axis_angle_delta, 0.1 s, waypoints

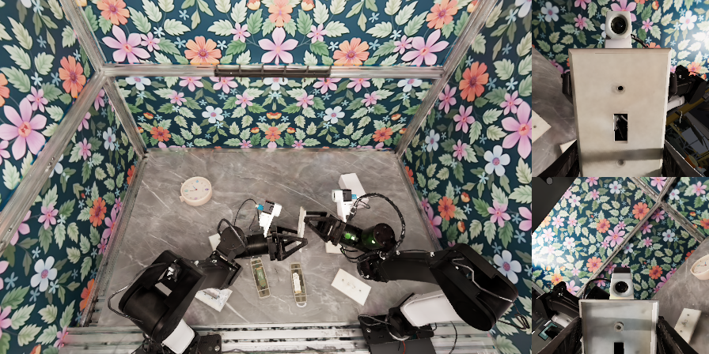R 246 -51 271, 36 90 25, 66 -5 -75, 66. L 206 -33 235, 1 -99 11, -66 8 75, 66. Camera -108 106 923, 61 -8 -79, -11 -99 2

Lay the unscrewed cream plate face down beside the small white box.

right position: -0.2 0.0 0.0; rotation: -0.48 0.20 0.85 0.4; gripper: 2.5
left position: 0.0 0.0 0.0; rotation: -0.12 -0.99 0.06 0.2; gripper: 8.0
